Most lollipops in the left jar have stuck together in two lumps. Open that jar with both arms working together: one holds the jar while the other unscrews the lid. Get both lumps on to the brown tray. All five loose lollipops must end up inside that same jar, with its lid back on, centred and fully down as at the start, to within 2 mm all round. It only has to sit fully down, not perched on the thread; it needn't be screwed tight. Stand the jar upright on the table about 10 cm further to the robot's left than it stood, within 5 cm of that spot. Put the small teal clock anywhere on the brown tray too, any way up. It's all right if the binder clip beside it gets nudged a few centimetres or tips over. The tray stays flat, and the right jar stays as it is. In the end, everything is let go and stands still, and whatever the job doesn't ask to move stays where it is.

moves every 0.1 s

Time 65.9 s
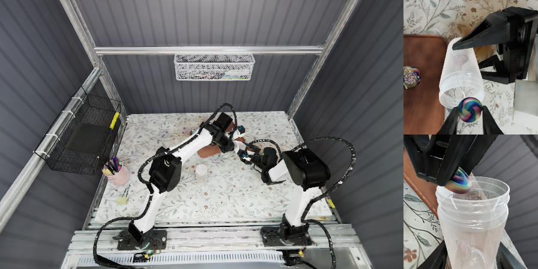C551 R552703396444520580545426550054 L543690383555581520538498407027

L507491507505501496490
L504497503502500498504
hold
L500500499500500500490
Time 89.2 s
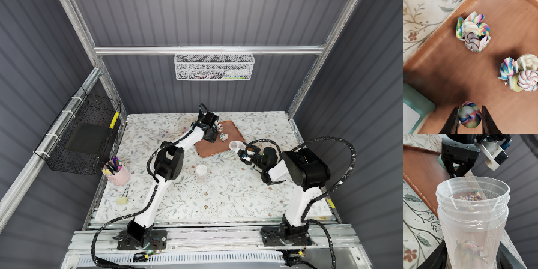C551 R552703396444520580545426550054 L519711417528584547587500450024

L542406439512527491500
L543414440512528490500
L539423441512528490500
L536428440511528491500
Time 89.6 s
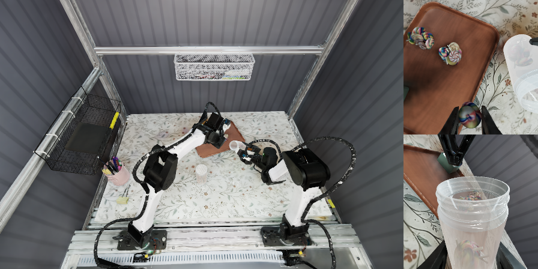C551 R552703396444520580545426550054 L530694395544581539569498428024

L535427439511528490500
L527437459510520491500
L517451477508512492500
L508465493507506494500
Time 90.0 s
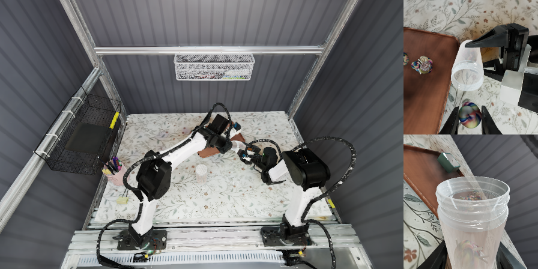C551 R552703396444520580545426550054 L538684381554577533554498416024

L502472501506502495500
L510484507505501495500
L520495513505501495500
L522499515505501495500
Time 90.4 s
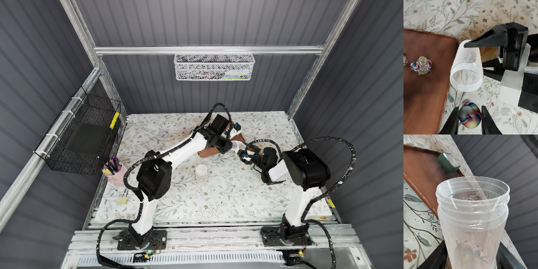C551 R552703396444520580545426550054 L539685382555577532553498415024

L524501516505500495500
L521499514505500495500
L522492514506500494500
L520485512507500493500
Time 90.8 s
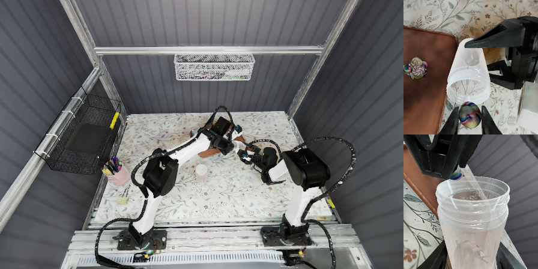C551 R552703396444520580545426550054 L541691384554578531553498415024

L517482510507500494500
L514481508506499494500
L512482508505499495500
L512482508505499495500
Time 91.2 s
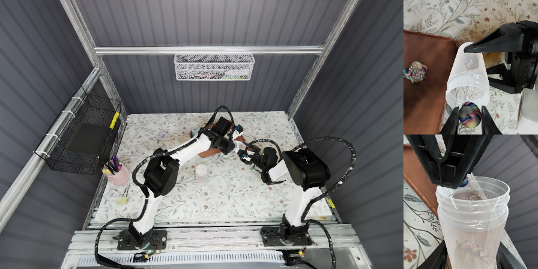C551 R552703396444520580545426550054 L543690384555577532552498415024

L512483507505499495500
L510485506504499496500
L506491504503499497500
L502496503
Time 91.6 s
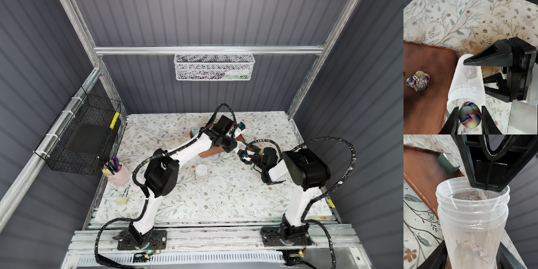C551 R552703396444520580545426550054 L546686386558573535552499415024

L499500503
L498501501
L498502500
L498502499
L498502499
L499502499
L499502499
L499502499
L499502499
L499502498
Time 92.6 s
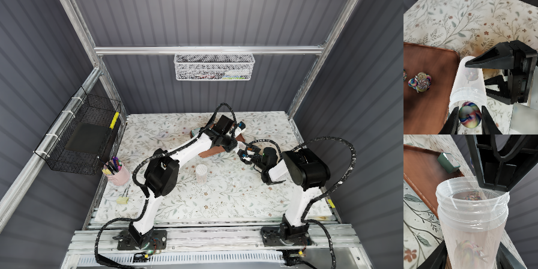C551 R552703396444520580545426550054 L546686386559573536553500415024

L499502499499500501514
L499501499499500501513
L499500499500500501508
hold
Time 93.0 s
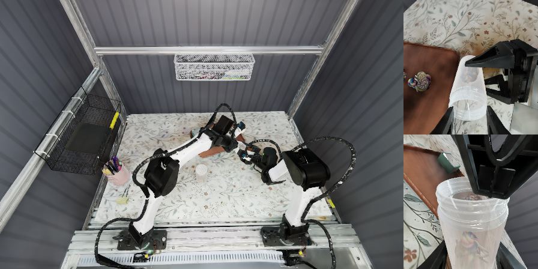C551 R552703396444520580545426550054 L546686386558573536553500415036

L482484491
L464467483
L443471482495491504505
L428472489493483505505
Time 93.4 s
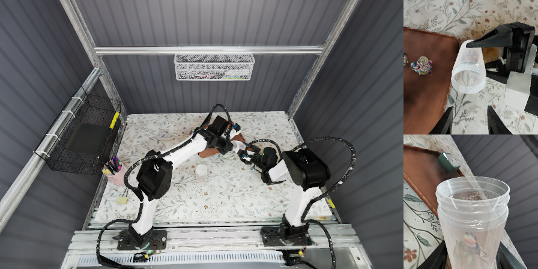C551 R552703396444520580545426550054 L536683382554577535556498417039

L421485496490477507508
L417503495486473510505
R493475498498500502490 L416514493483471512508
R486450496496500504490 L416514490482471513505
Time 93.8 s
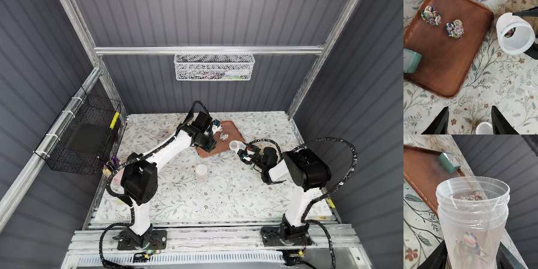C551 R552701395444521580546427551054 L511684383537586536576495435049

R468437491489501512490 L416510489483471512508
R451438488482503519490 L416507488484471512505
R440464483473505522490 L416509485484472511508
R438487479467507522490 L418512483484474510506
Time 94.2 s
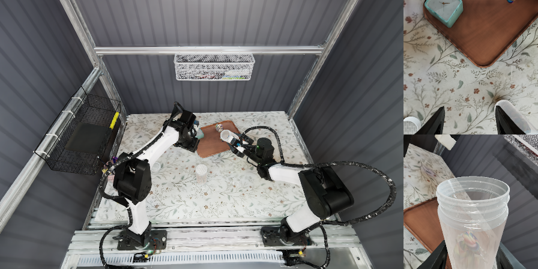C551 R532678390437516576555440558054 L486689383517594530592496460058

R440500477469511520490 L419516479484476509508
R441500477475514519490 L422518477484478508506
R441496478481516518490 L425520475485481506508
R442494481485518517490 L428521475485483505506
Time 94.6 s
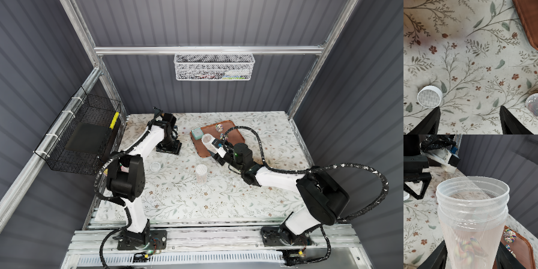C551 R508677378436523574565465567054 L461698379504599516599498484068

R442497484487519516490 L430523474486485504508
R442499483487519515490 L432524475486487503505
R442499482489519515490 L450525478488492502500
R441497482490519515490 L468526483491496502500
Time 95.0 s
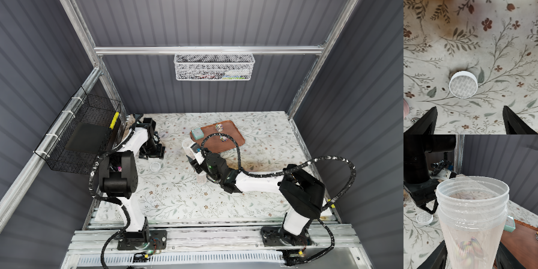C551 R484676368440523577575483564054 L440705375500600506600500502074

R443502479492518514490 L487520487493500501500
R444507475494517512490 L497512492496502500500
R448516471498515509490 L499504496498502500500
R449521468501514506490 L500502496
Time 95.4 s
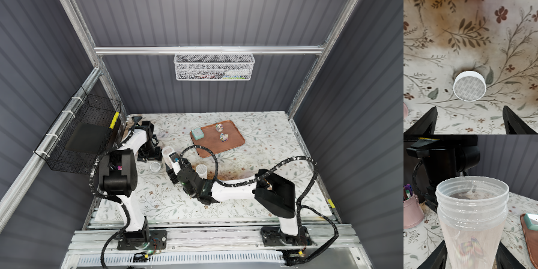C551 R461679357445520581582494557054 L438709373500600504600500502074

R452525467504513505490 L499502494497502500500
R452524468506512506490 L500502493497502500500
R464526476507510507490 L500502493497501500500
R475530484508509508490 L499502494
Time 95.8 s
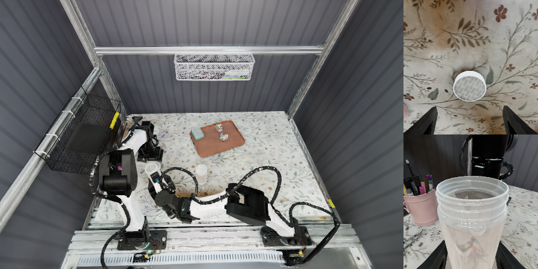C551 R444690344448515584584494553054 L438709373500600503600500500074

R490527495507508507490 L500501495
R496522501506507506490 L500501496
R500514504504506505490 L500501498
R500508504503505505490
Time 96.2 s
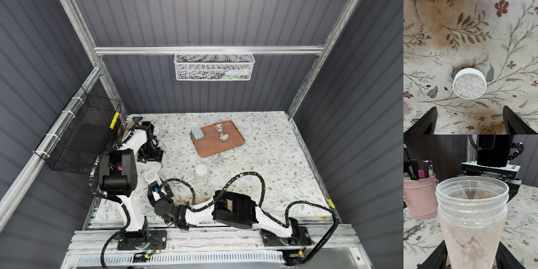C551 R442700343451510587586494550054 L438709372500600501600500500074

R500503504502504504490
R501502504502503502490
R501501503502503501490
R501501503502503501490
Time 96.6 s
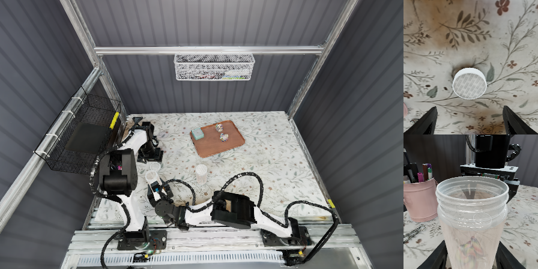C551 R442700343451508587587496549054 L438709372500600501600500500074

R501502503
R501503503
R501504502
R501502501
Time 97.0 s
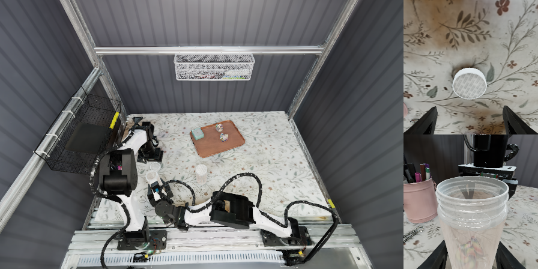C551 R442701344453507588588495547054 L438709372500600501600500500074

hold
hold
hold
hold
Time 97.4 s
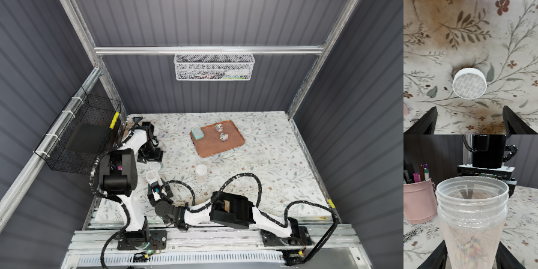C551 R442701344454506588588495547054 L438709372500600501600500500074

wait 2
R500506500 L499511500500497500506
R500511500 L499522499500494500506
R500516500 L499529499500494500500
R500519499 L499530501501495500500
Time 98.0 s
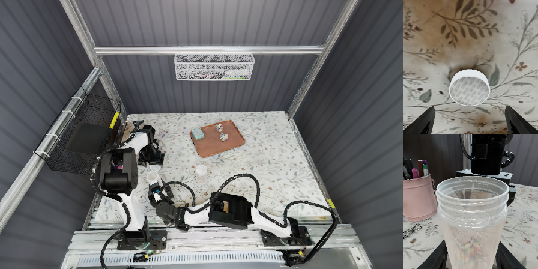C551 R442704344454507588588495547054 L438716370500600498600500503080

R499515499 L499522506503497501500
R499509500 L499517508504498501500
R499504500 L499509508504498501500
R499503500 L500505506503498500500
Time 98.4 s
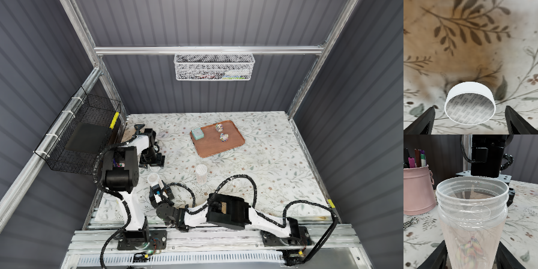C551 R442708344454507588588495547054 L438720370499600499600501504080

R499505500 L500503504
R500507500 L500502503
R500506499 L500502502
R500504499 L500502501
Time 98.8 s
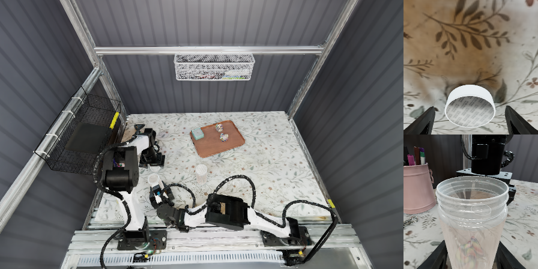C551 R442709344454507588588495547054 L438721371499600501600501505080

hold
hold
hold
hold
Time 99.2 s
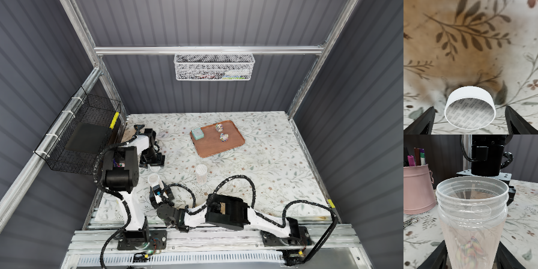C551 R442709344454506588588495547054 L438721371499600501600500506080

hold
hold
hold
L500500500500500500464
L500500500500500500464
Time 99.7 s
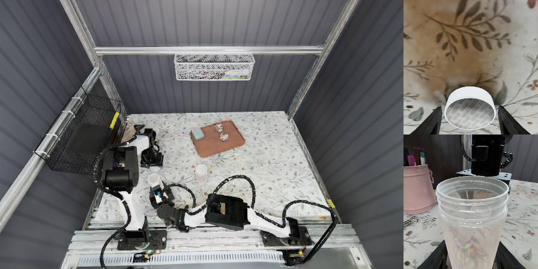C551 R442709344454506588588495547054 L438721372500600501600500506059

L500500500500500500481
L500500500500500500490
L500500500500500500490
L500500500500500500490
L500474499
L500449499
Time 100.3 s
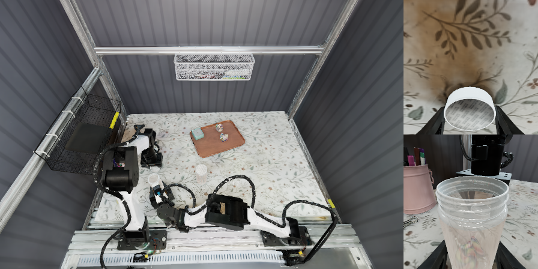C551 R442709344454506588588495547054 L438720371500600500600500506055

L504426492
L507411486503501500490
L511411467
L514418453
